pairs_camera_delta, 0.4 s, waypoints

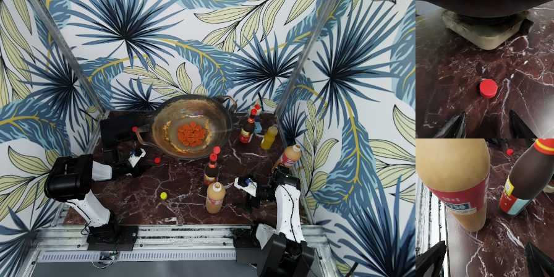R 123 226 766, -79 17 58, 25 -79 57, 92. L -317 129 970, 69 -12 72, 60 64 -47, 49. Camera 902, 4 -59 -81

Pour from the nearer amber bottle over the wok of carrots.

R: position x=-10 y=+7 z=-22 rotation rx=-0.5 ry=-4.0 rz=-3.5 | L: position x=+1 y=+0 z=+0 rotation rx=+0.1 ry=+0.2 rz=+0.1 grip=-1
